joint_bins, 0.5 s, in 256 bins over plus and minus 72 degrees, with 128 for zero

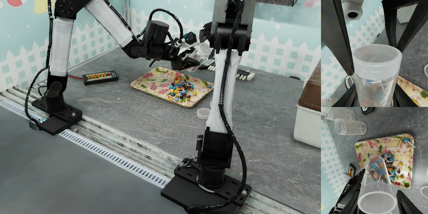R joints 21 115 107 -62 -30 37, 403 -66 194, 13 58 -81, -16 -79 -59, 55. L joints -42 106 53 36 -4 33, 400 -26 153, 77 -57 -29, -62 -57 -53, 52. Camera -550 -517 629, 69 47 -55, 56 -83 0

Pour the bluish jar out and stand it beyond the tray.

121 132 135 110 142 106 109 137 117 121 112 133 145 110
